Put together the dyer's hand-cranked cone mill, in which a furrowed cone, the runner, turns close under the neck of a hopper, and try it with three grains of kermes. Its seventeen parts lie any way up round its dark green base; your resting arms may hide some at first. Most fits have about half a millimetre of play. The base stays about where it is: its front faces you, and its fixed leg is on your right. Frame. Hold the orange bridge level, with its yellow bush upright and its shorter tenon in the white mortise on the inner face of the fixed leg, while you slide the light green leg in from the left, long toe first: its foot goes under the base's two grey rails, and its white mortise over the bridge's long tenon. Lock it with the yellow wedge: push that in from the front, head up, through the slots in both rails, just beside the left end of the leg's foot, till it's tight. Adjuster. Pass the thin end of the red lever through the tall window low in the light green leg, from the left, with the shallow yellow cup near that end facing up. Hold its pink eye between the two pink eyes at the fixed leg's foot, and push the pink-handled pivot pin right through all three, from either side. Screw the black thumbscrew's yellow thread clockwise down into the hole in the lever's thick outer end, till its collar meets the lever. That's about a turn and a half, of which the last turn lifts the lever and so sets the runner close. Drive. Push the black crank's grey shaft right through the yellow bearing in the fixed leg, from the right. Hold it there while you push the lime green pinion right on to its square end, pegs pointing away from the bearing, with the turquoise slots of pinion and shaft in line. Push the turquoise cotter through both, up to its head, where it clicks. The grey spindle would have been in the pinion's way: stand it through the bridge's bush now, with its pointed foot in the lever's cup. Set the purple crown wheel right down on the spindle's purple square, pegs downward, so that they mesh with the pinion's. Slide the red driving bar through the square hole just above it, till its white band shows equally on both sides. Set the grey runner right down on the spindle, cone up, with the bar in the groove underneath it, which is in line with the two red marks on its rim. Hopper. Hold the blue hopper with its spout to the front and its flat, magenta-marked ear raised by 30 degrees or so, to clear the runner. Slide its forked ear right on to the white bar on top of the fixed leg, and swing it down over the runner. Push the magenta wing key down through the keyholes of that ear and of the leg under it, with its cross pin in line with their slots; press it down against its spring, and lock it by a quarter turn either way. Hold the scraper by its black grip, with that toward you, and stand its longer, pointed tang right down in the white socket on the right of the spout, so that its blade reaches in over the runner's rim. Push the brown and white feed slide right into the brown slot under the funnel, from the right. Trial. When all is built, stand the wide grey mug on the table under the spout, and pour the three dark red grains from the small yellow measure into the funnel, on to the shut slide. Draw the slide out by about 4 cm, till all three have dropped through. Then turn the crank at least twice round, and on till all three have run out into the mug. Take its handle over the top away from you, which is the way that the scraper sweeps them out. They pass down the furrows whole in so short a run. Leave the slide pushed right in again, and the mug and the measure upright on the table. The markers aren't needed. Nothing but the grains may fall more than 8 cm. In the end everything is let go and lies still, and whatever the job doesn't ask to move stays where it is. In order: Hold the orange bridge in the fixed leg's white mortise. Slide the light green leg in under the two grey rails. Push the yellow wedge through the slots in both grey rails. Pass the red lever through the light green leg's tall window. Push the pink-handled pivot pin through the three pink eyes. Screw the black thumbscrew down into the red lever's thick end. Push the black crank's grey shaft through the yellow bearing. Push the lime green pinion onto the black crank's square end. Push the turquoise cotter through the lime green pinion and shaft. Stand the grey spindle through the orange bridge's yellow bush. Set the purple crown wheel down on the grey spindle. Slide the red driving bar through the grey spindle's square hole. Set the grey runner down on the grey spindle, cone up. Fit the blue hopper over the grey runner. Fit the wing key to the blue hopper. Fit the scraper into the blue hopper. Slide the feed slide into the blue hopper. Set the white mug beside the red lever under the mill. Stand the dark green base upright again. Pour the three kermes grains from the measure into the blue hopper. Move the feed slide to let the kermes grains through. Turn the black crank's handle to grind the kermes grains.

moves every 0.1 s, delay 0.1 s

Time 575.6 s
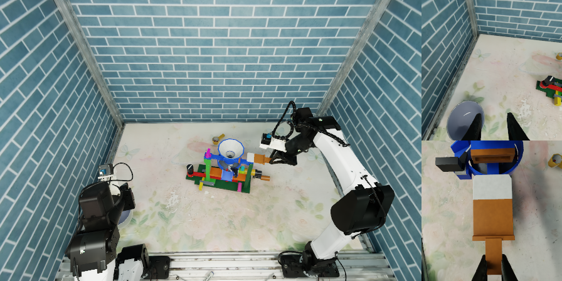C550 R557668365451586511518498598015 L428654330484553583598498520030

hold
R501498501
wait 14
R498501500500500500509
R497502501
R494504502499500498500
R492506503
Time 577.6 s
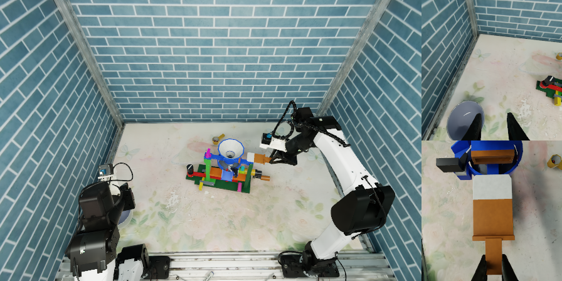C550 R557668365451586511518498598016 L428654330484553583598498520030

R491507503499500497500
R492509505499501496500
R493510506499502496500
R493510507499502496500
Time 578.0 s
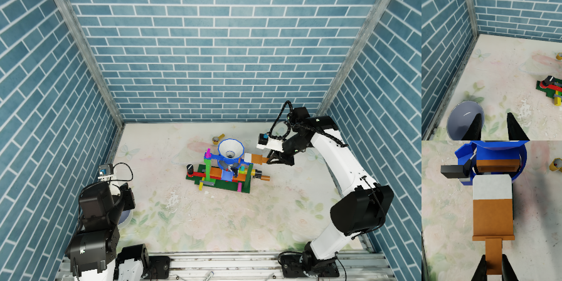C550 R554668364451587511517497599016 L428654330484553583598498520030

R495510508499502497500
R496510508499502497500
R498510508499501497500
R499510507499501497500
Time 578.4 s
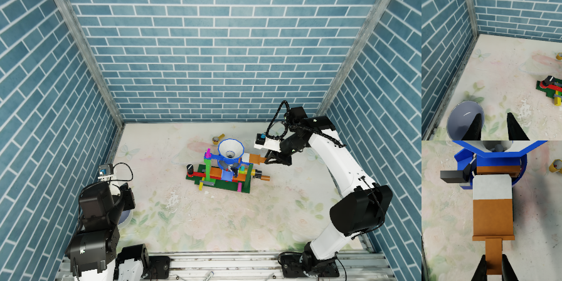C550 R552668364452587511518497598016 L428654330484553583598498520030

R499510507499501497500
R500511507498501497500
R499511506498501497500
R500510506
